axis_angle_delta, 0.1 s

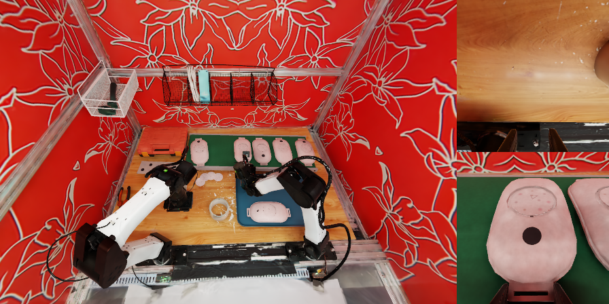R 420 -57 45, 90 -2 -44, -2 -100 0, 39. L 148 223 122, 0 -1 -100, 0 -100 1, 30. Camera -150 61 856, 63 -4 -78, -3 -100 2

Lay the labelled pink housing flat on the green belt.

right position: 0.0 0.0 0.1; rotation: -0.55 0.60 0.58 0.9; gripper: 5.8
left position: 0.0 0.0 0.0; rotation: -0.05 -0.16 -0.99 0.1; gripper: 3.0
